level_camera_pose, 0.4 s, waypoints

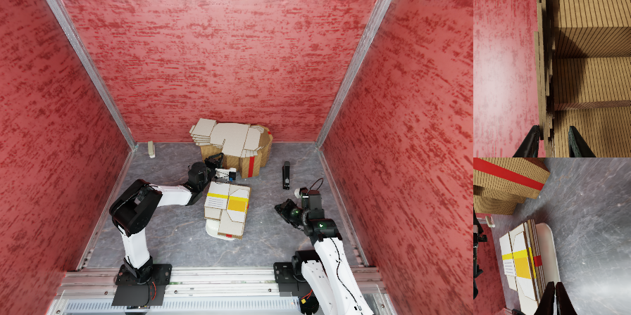R 177 742 364, -45 68 59, 65 69 -30, 0. L -64 706 601, 44 7 89, -5 100 -6, 26. Camera 891, 1 76 65, 100 -1 0
R544686341455568559565569470000 L484676400544507589495600494026

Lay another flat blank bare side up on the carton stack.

L484673402543503590499600498025
